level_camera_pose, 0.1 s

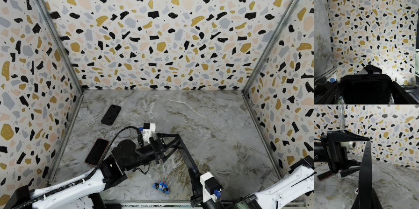R 129 592 211, -41 -2 91, 91 -5 41, 11. L 73 573 310, 92 -4 38, -3 -100 -4, 74. Camera 889, 1 76 65, 100 -1 0
R532648303459498591591495541011 L518643327592496538497400496074

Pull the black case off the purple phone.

R530650300453500588588493547000 L517644326592496540497400495034
